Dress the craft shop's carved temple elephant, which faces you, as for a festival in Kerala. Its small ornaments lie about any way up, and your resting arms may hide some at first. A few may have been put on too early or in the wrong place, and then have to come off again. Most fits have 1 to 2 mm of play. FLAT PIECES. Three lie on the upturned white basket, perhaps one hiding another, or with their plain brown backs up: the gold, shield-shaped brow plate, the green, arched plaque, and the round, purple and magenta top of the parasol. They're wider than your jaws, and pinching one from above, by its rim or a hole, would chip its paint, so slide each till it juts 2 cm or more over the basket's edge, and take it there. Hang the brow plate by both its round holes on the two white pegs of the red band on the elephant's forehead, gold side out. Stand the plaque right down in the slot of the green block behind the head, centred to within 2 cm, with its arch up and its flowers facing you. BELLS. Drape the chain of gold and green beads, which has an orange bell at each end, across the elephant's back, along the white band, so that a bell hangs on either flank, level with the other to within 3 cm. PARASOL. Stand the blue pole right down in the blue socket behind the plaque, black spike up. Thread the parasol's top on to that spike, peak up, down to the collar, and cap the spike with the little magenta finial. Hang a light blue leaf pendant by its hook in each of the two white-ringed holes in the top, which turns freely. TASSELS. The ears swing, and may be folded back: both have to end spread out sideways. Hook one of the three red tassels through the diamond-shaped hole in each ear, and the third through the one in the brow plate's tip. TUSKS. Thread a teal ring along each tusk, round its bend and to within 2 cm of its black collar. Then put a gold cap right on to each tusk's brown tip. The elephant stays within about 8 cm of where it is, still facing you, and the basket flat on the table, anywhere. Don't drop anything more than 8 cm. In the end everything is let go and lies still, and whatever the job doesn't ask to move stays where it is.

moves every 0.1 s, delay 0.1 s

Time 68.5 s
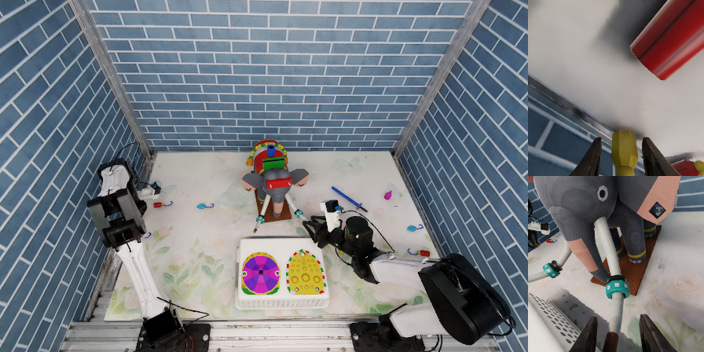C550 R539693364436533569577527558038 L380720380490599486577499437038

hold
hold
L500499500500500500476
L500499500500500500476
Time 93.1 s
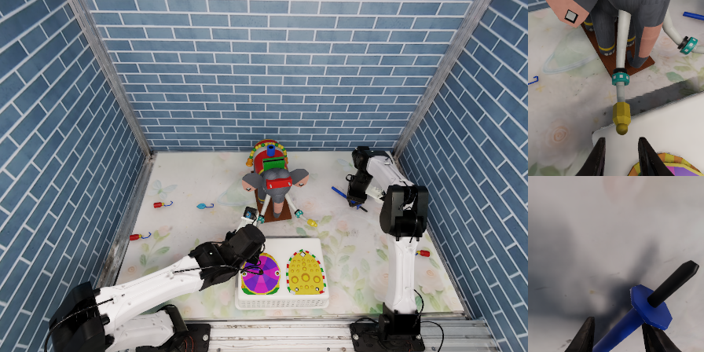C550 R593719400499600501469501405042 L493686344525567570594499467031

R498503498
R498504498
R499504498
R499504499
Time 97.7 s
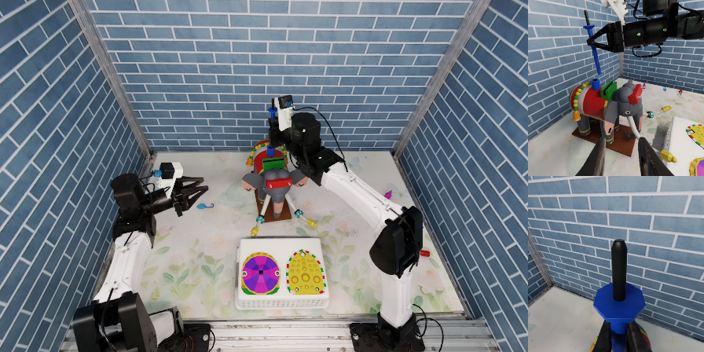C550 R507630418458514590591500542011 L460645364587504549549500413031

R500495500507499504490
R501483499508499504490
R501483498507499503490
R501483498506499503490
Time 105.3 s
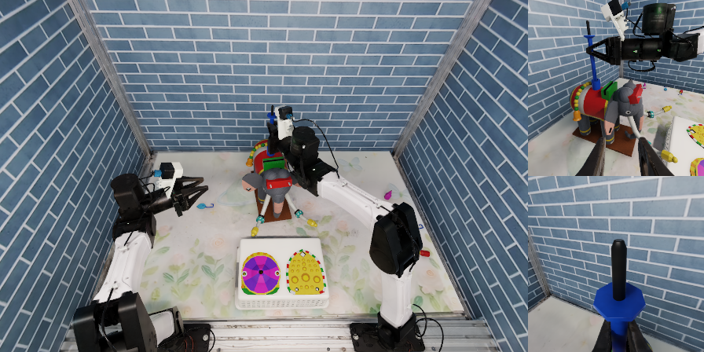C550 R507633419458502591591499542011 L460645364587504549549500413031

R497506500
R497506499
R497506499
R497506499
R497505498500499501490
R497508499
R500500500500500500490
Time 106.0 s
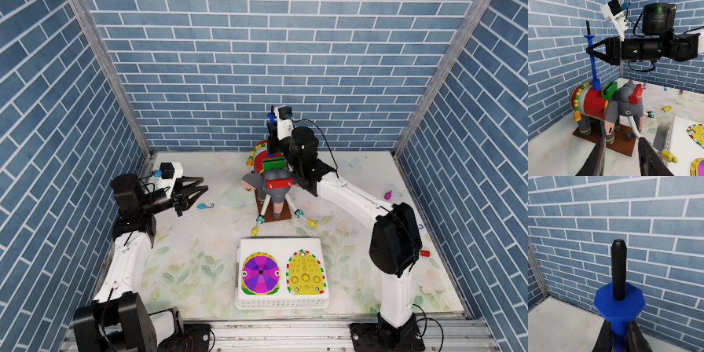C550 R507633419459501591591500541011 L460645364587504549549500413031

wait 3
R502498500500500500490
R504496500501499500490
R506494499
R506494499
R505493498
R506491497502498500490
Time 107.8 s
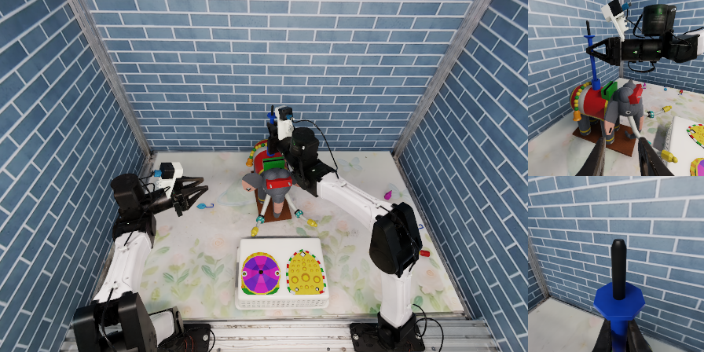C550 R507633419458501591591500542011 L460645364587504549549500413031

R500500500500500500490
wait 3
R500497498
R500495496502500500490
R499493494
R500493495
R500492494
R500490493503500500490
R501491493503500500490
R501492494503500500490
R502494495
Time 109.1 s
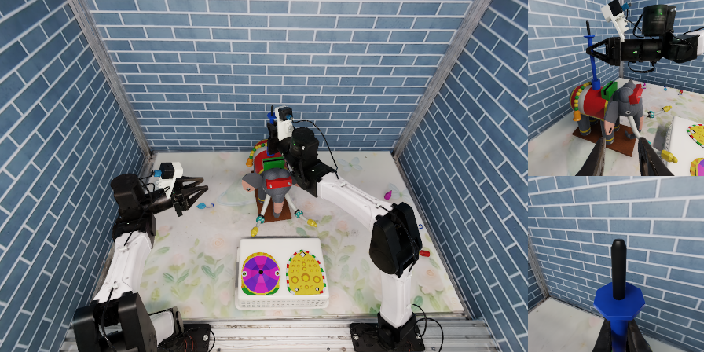C550 R507633419458501591591499542011 L460645364587504549549500413031

R500500500500500500490
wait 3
R501498502
R503498505
R504497506
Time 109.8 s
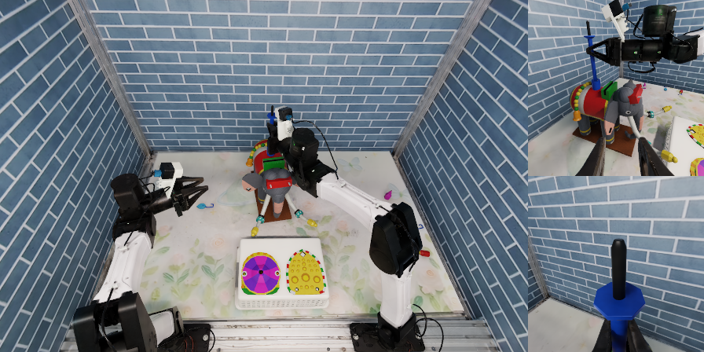C550 R507633419458501591591499542011 L460645364587504549549500413031

R502496505501499500490
R502496506
R503498505
R500500500500500500490
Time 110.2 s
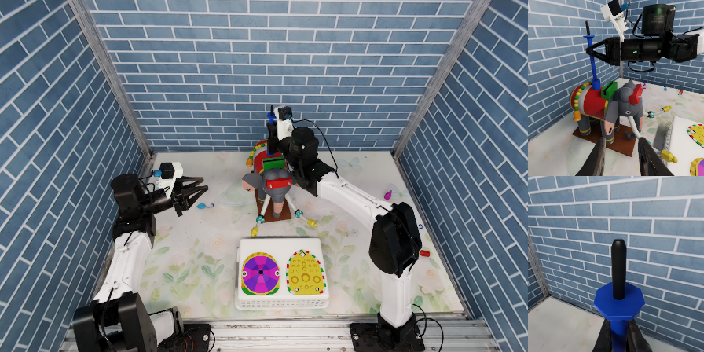C550 R506633419458502591591499542011 L460645364587504549549500413031

hold
hold
hold
R503498500
R505496500501501501490
R507494500502502502490
R509493500502502502490
R511492500502503502490
R500500500500500500490
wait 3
R502498498
R503496496501500501490
R503496495
R504497495
R504498494
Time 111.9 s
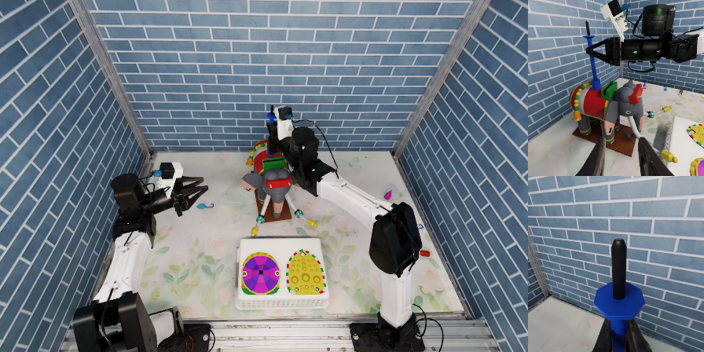C550 R506633419458501591591499542011 L460645364587504549549500413031

R504501495
R503504496
R503502496
R503503497
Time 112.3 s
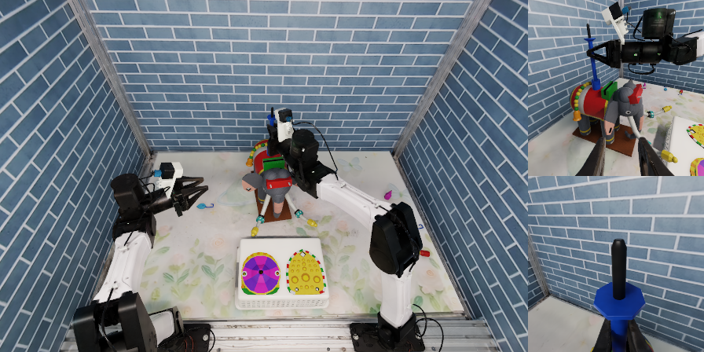C550 R507635419458501591591499542011 L460645364587504549549500413031

R502504498
R502505498500501500490
R502506499
R502509499
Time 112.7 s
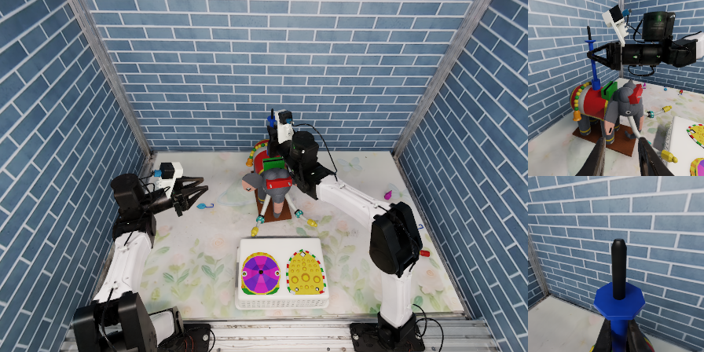C550 R507637419458501591591499542011 L460645364587504549549500413031

R502511500499501500490
R501512501
R501513501
R501515502
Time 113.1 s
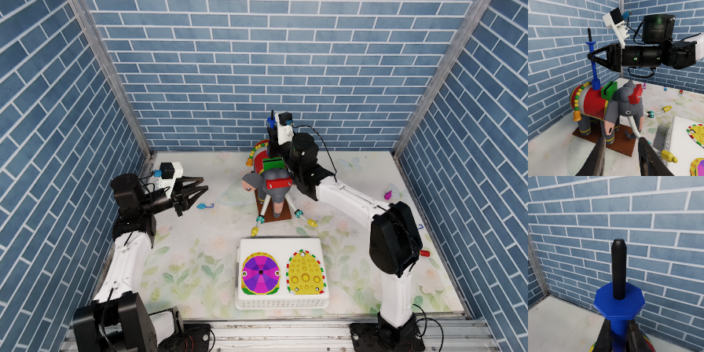C550 R507638419458501591591499542011 L460645364587504549549500413031

R501516502
R501515501498500500490
R502514501
R502515502
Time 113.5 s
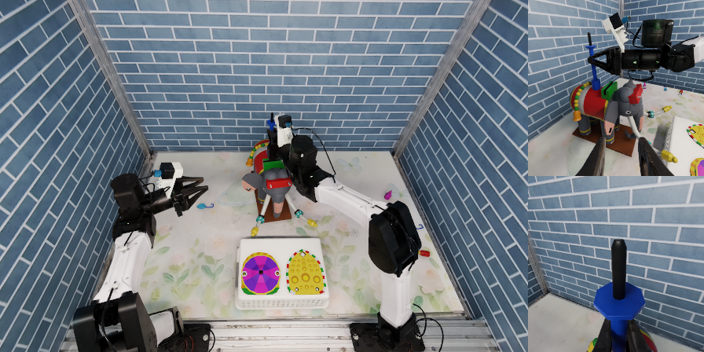C550 R507640419458501591591499542011 L460645364587504549549500413031

R500500500500500500490
hold
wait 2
R500501500500500500524 L507523494486492502506
R500501500500500500524 L515545487473484505506
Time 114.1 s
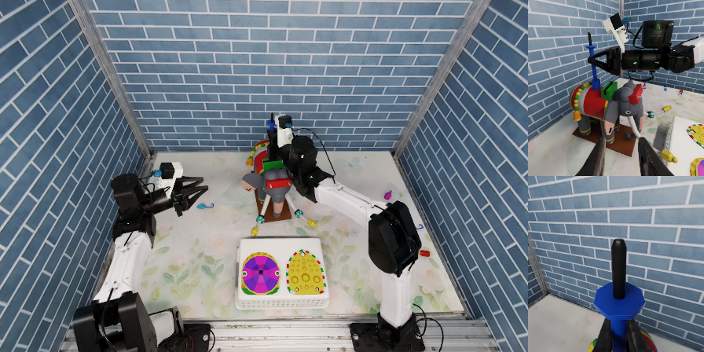C550 R507640419458500591591500542015 L460646364587505550550498413032

R500501500500500500520 L526556471465481514500
R500501499 L533561458462482522500
R502497486501499501500 L532564454462489534500
R504494472502498502500 L528566454463495543500
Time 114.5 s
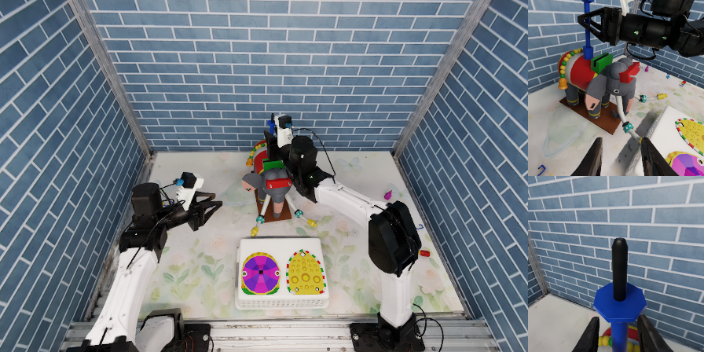C550 R507641419458501591591499542034 L473659353577534553561481423036

R516495459502491499500 L524558458472503550500
R526482448505484499500 L521553459479509554500
R538471440506476499500 L518546464489514556500
R546471437505470499500 L516538469496519557500
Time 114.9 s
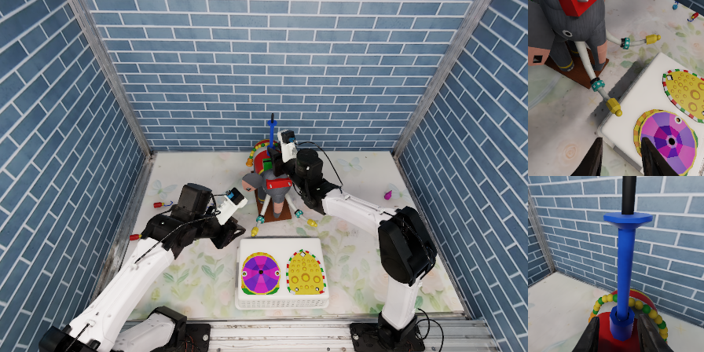C550 R513650406449511585586498551034 L488672339556577530556491418036

R550478436504469499500 L517532474504522555500
R547489434502468498500 L518528477509525552500
R544498432500468498500 L517523481512523543500
R543502431499469498500 L516518485512521535500
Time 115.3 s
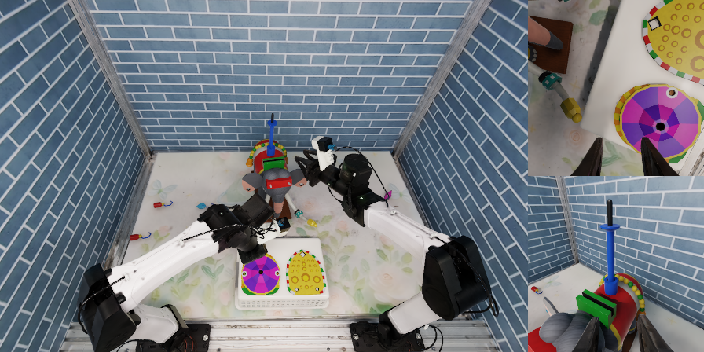C550 R534645391431510572572497569034 L501682329520596522527516405036

R544501431499472500500 L512513490511516526500
R544500432499474501500 L511509494509513520500
R539499440500478502500 L507506495506510513500
R534499449501482502500 L505504496504507509500
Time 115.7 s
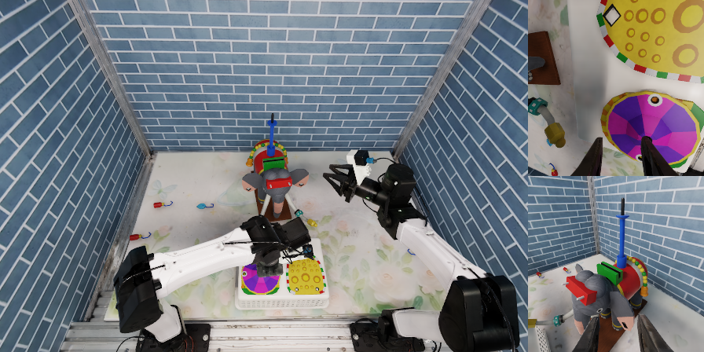C550 R553645376420510559559499580034 L507686325504596528507527404036

R524500459500486502500 L501501497503505506500
R519501467500489501500 L499500499502503505500
R512501475501493501500 L498500500502502504500
R509501481501496501500 L498500499501502504500
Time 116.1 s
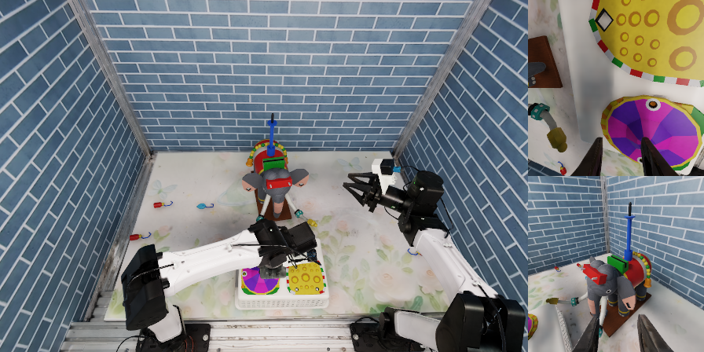C550 R562644368416508554554500584034 L507686325502596529504529404036

R503502485501497500500 L498500499501502503500
R500499488501497500500 L498500499501502503500
R498498489502497500500 L498500499501502503500
R498498490
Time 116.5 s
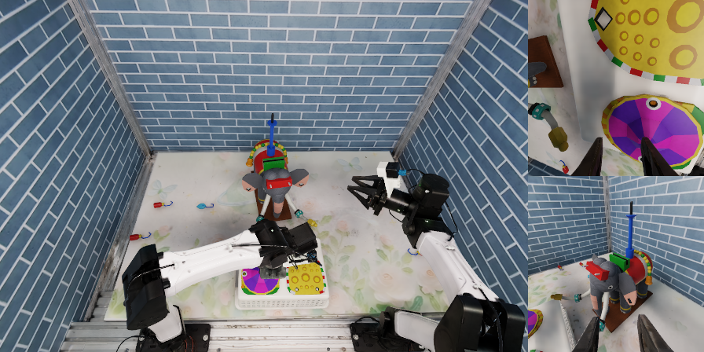C550 R563645367415508553553501585034 L507686325501595530502530405036

R499498491
R499498491
R499499492
R499499495
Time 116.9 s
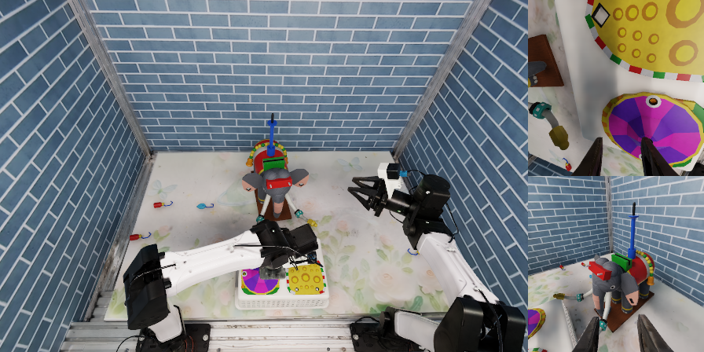C550 R563645365415507551552501586034 L507686325500595530501530405036

hold
hold
hold
hold
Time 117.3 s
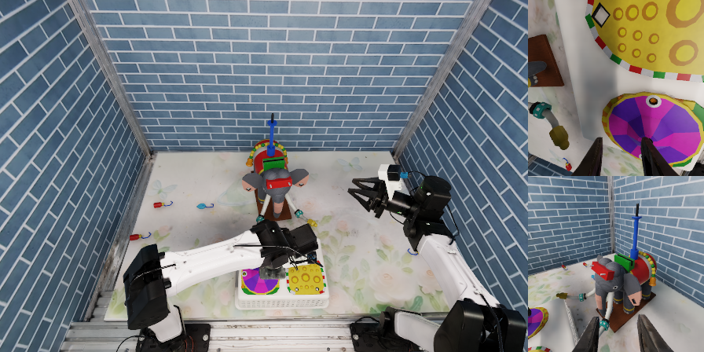C550 R563644364414507551551500586034 L507686325500595530501530405036

L503511500500499498500
L506522501
L504527500
L502526499
L501520499500499499500
L500515499500499499500
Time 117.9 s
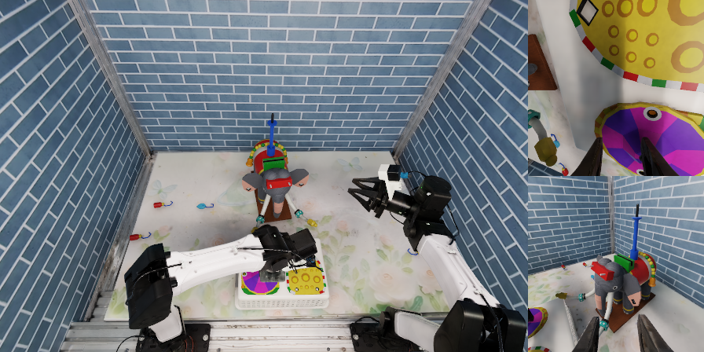C550 R563644364414507551551500586034 L507693325499595530501530405036

L501507499
L501502499
hold
hold
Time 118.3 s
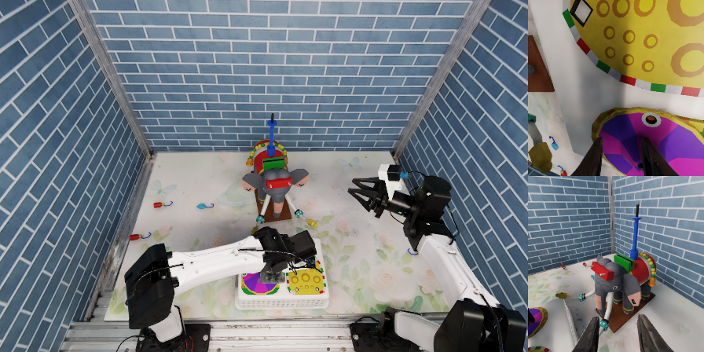C550 R563644364414507551551500586034 L507694325500595530501530405036

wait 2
L494499502500499498500
L488497505
L484497503
L482497501499500497500
L484498499499501497500
L484500498498501497500
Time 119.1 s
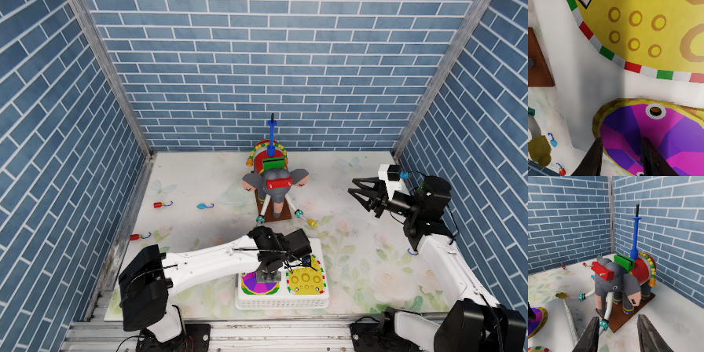C550 R563644364414507551551500586034 L503693326500595530502530405036

L484501497
L482502497
L481503497
L481503497
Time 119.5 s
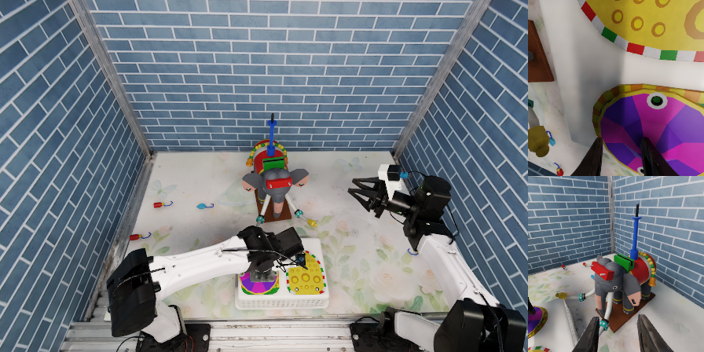C550 R563645365414507551551500586034 L499693325502595530503530405036

L482503497
L483503497
L488504497499501501500
L493504497500502503500
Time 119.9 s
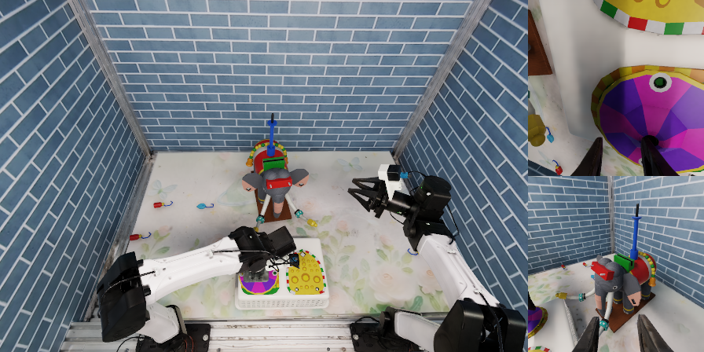C550 R563645365414507551551500586034 L496693325502595530503530405036

L495504497500501503500
L495504498
L494504499
L495504498
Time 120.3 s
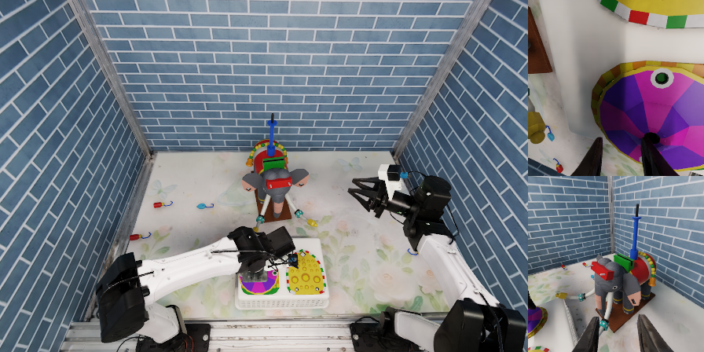C550 R563645365414507551551500586034 L495693326501595530503530405036

L495504498
L496504498
L496504498
L496504498
L499494495498504502500
L502485492497506503500
L519485490498513501500
L537487490499518497500
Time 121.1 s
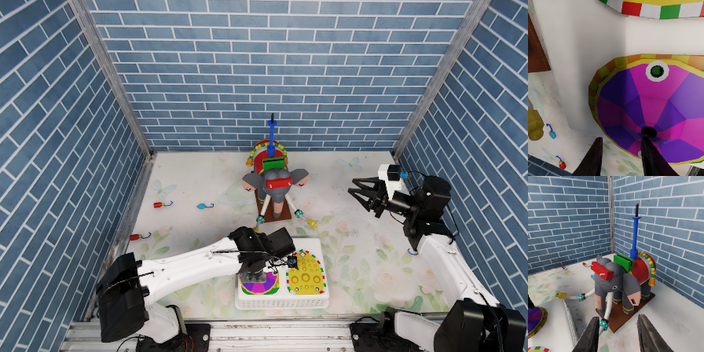C550 R563645365414507551551500586034 L495691324499595530497530405036

L547493489500521495500
L548496488499522495500
L550495489500522494500
L552493490500521493500
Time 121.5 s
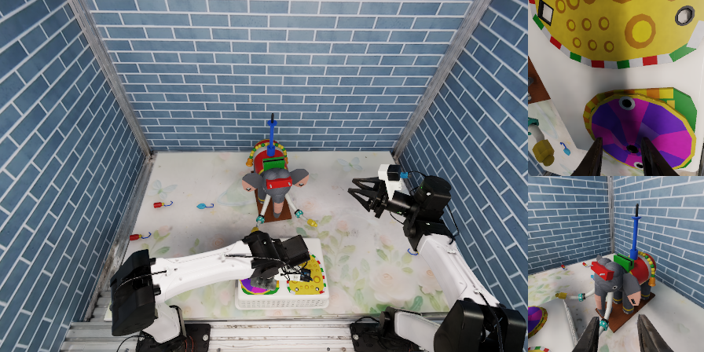C550 R563645365414507551551500586034 L506692320504596528477528407036

L543501491500517494500
L533509493499513496500
L520512496499507496500
L514512498499503496500
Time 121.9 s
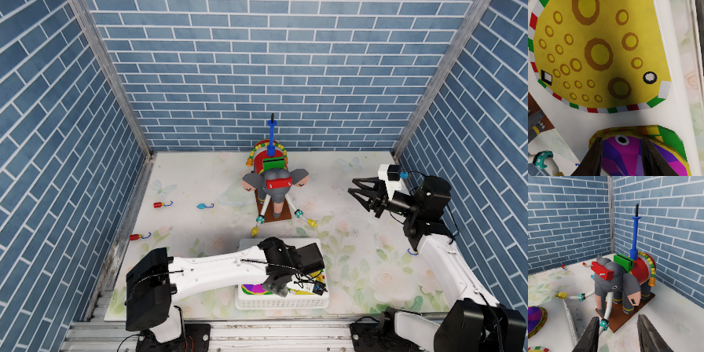C550 R563645365414507551551500586034 L515695317508596527464528411036

L508511498499501497500
L507509498498501497500
L506503501499500497500
L505498504500499496500
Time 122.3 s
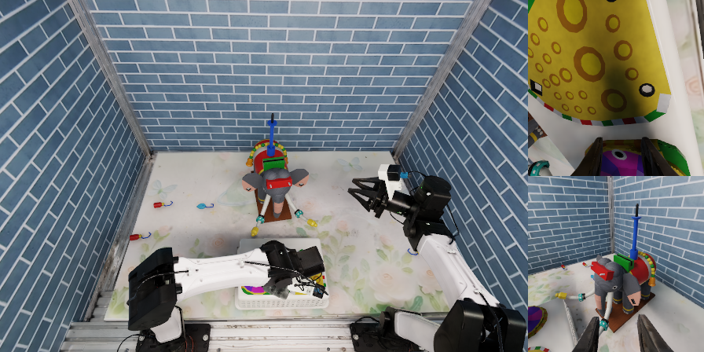C550 R563645365414507551551500586034 L515697317508596527463528411036

L505498503500499496500
L506498502500500496500
L506498502500500496500
L506498502500500496500
L506498502500500496500
L506498502500500496500
L506498502500500496500
L506498502500500497500
L505499502500499497500
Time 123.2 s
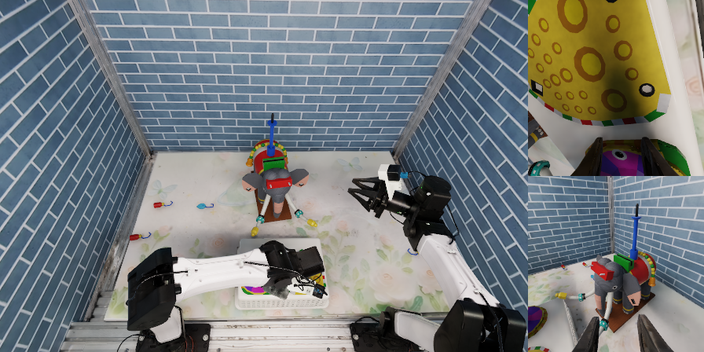C550 R563645365414507551551500586034 L515697317509596528463529412036

L504499502
hold
L498499499
L498499499
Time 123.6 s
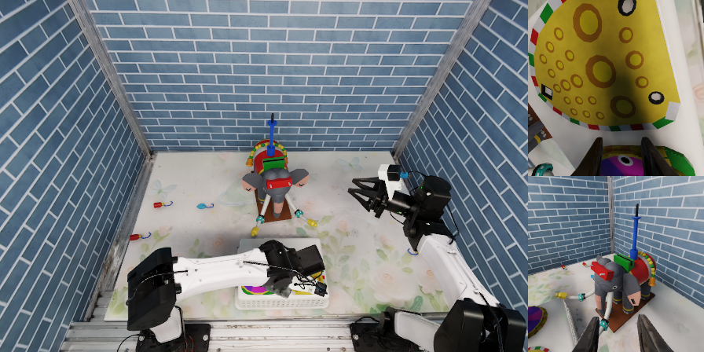C550 R563645365414507551551500586034 L517697318512595528465531412036

L498499499
L492489506500492502500
L486480513502483503500
L489478517502474502500
L492484517503469501500
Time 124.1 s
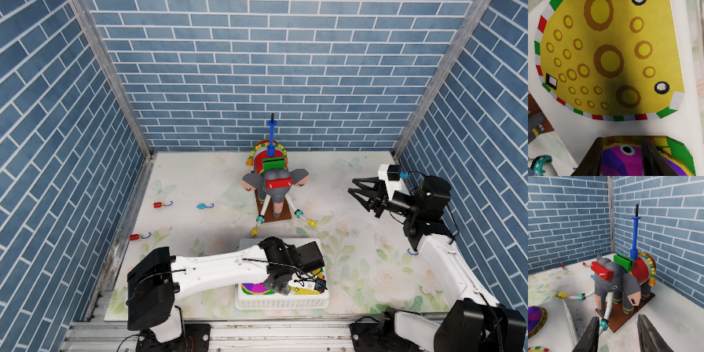C550 R563645365414507551551500586034 L515692320510595529474531408036

L494494514503472501500
L494499511502476502500
L496498509502483501500
L500495508503488500500
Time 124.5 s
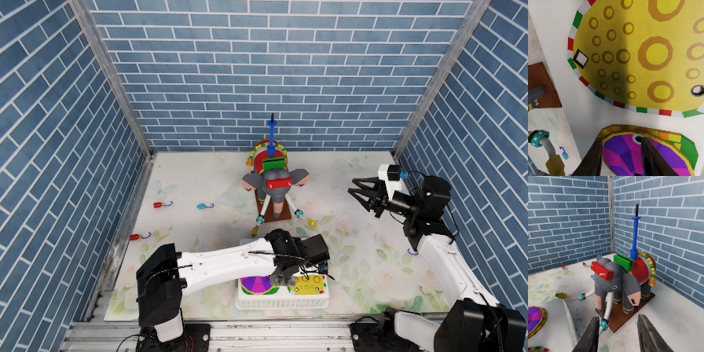C550 R563645365414507551551500586034 L515691323503595531496531405036

L500496506503493501500
L499497505502496501500
L499499504502497502500
L498499504502498502500
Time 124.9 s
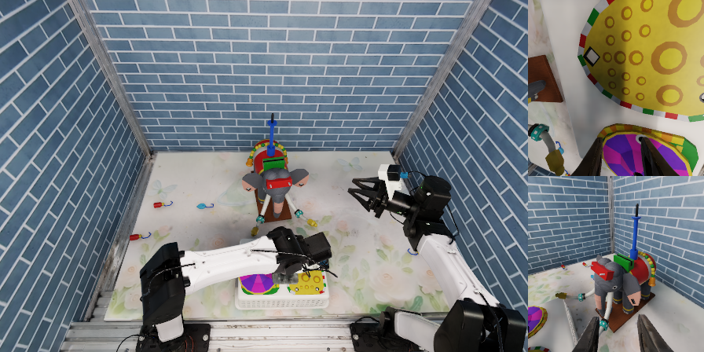C550 R563645365414507551551500586034 L515690324502595532500532405036

L499499504502498501500
L499498504502498501500
L500499503
L500499503
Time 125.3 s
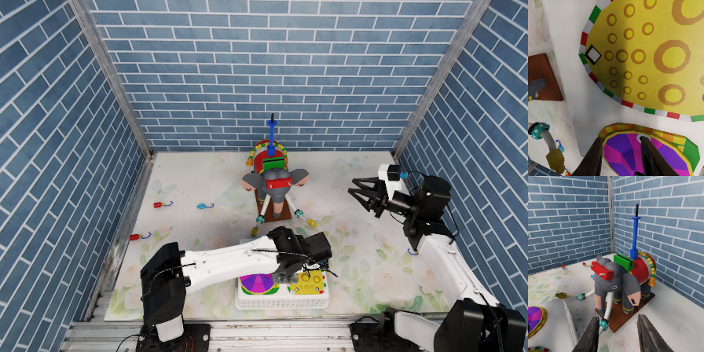C550 R563645365414507551551500586034 L515690324501595533501533405036

hold
hold
hold
hold
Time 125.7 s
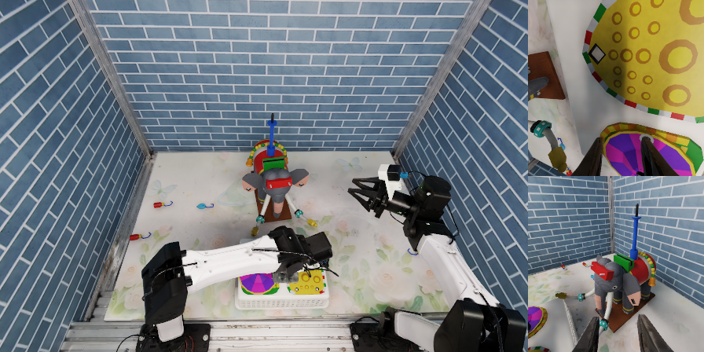C550 R563645365414507551551500586034 L515690325500594533501533406036

hold
L502509499
L504519499501501499500
L503522498
L501523497
L502516497500501500500
L502513497
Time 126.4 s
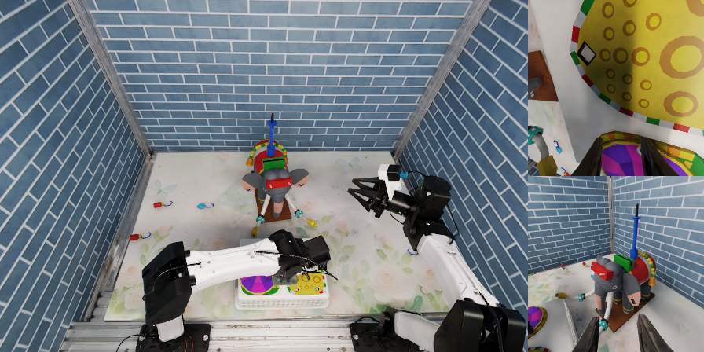C550 R563645365414507551551500586034 L515695325500594534501534406036

L503506498
L502502498
L502500498
L502500498
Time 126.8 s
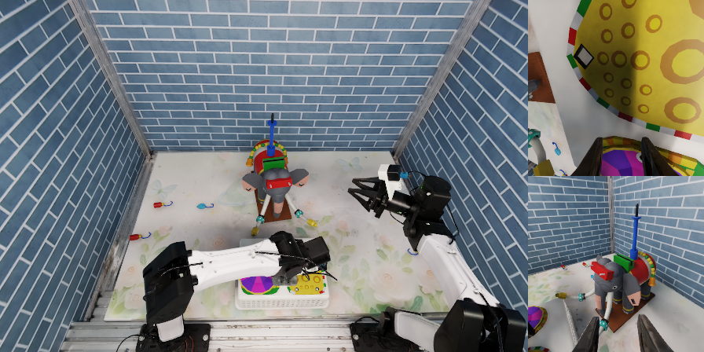C550 R563645365414507551551500586034 L515696325500594534501534406036

L502500498
L502501498
L502501498
L502501498
L502500498
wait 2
L492501500499499502500
L484502501498498505500
L481502501497497507500
L479502500497497508500
L479502500497497508500
L478502500497497508500
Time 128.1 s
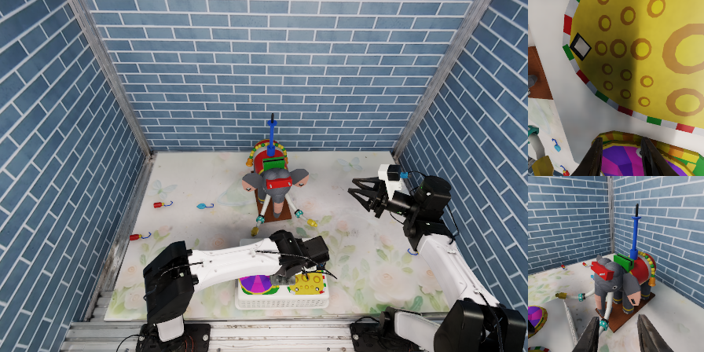C550 R563645365414507551551500586034 L512696325496595532501532405036

L477503500496497508500
L477503499496497508500
L477503499496497508500
L478503499496497508500
